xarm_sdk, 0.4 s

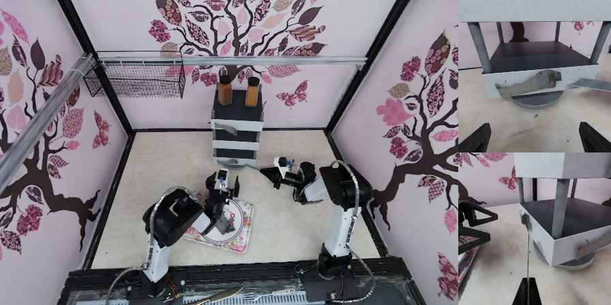R 389 -134 97, 46 89 -8, 89 -46 -2, 2. L 373 36 96, 94 -31 -13, -31 -95 -1, 93. Camera -112 80 870, 62 -7 -78, -9 -100 2
right.set_servo_cartesian([388.9, -134.0, 96.6, -163.7, -85.2, 46.4])
right.set_gripper_position(15)
left.set_servo_cartesian([373.1, 35.9, 95.7, -177.0, -82.8, -21.1])
left.set_gripper_position(846)

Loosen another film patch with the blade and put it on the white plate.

right.set_servo_cartesian([394.5, -132.8, 87.7, -158.0, -84.7, 41.1])
right.set_gripper_position(0)
left.set_servo_cartesian([394.1, 25.2, 87.6, -173.7, -82.1, -24.4])
left.set_gripper_position(850)
